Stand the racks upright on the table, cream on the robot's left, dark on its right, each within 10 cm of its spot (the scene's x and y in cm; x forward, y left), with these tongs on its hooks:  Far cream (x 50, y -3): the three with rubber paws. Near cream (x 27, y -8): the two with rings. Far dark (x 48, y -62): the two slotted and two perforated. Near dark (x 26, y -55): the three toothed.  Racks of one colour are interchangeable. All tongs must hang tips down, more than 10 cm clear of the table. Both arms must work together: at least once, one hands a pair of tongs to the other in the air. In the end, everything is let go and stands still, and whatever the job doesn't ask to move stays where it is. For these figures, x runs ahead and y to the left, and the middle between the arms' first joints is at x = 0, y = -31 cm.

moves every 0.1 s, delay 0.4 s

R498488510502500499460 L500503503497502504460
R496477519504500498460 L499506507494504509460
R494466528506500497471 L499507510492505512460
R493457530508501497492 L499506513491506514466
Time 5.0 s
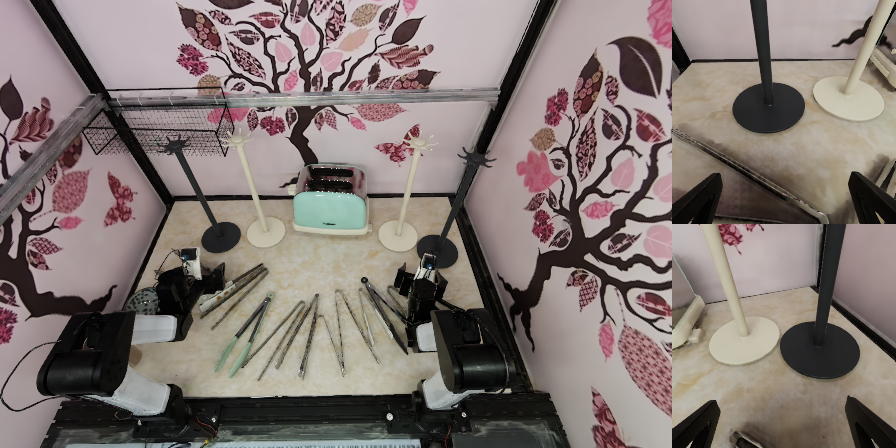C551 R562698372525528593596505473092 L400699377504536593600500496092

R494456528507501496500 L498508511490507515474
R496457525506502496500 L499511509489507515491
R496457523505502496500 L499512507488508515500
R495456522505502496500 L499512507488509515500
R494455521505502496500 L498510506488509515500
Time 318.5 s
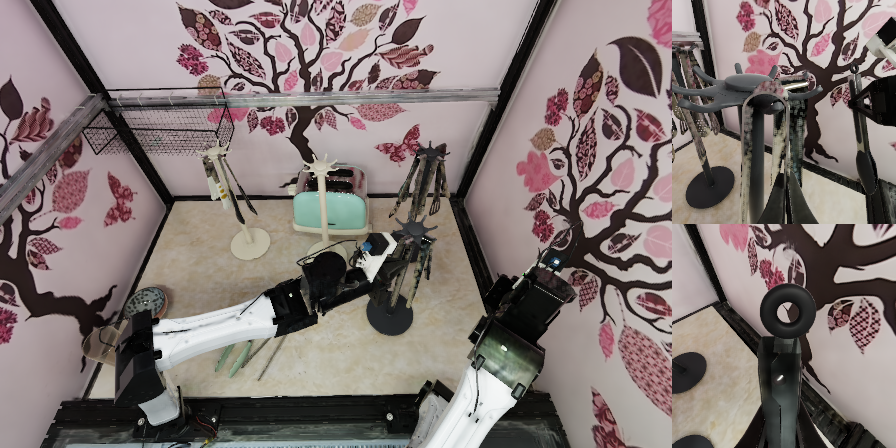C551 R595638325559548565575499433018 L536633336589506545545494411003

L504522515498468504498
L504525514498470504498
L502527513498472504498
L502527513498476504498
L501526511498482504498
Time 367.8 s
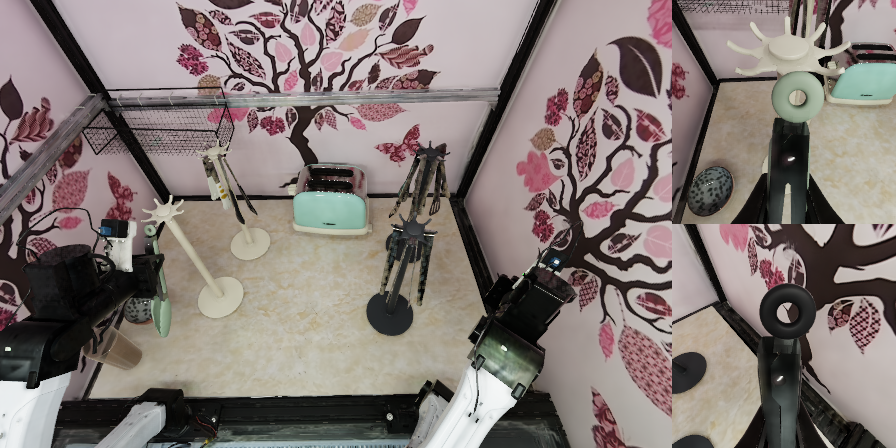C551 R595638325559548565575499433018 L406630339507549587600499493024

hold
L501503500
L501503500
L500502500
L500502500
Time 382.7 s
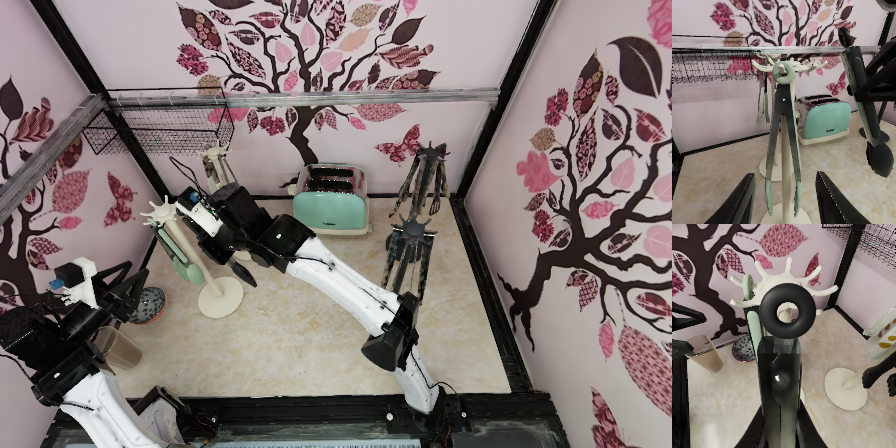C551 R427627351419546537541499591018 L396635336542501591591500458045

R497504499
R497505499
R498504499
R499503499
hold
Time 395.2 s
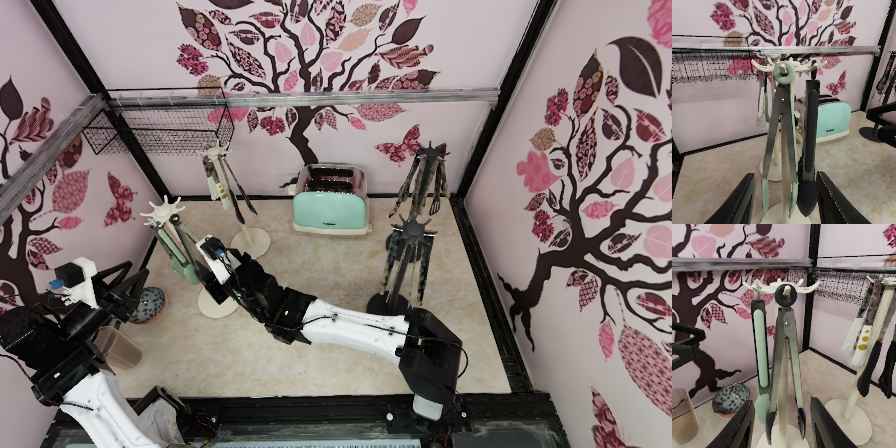C551 R429634343422503563563499578042 L396635336542501591591500458045

R500502500
hold
hold
hold
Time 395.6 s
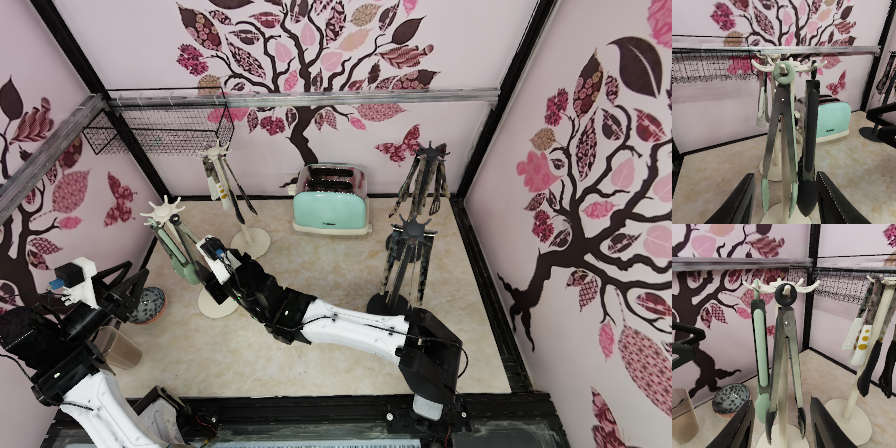C551 R429634343422503563563499578042 L396635336542501591591500458045

done
